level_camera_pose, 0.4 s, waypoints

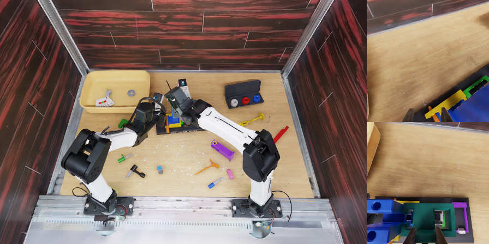R -6 794 531, -7 71 70, 99 -1 11, 19. L -108 871 561, 36 47 81, 91 2 -42, 28. Camera 981, -1 87 49, 100 1 0
R499699383493571570599499511019 L473718390536547581591502458028

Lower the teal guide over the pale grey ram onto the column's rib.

R498700383493571571599500510000
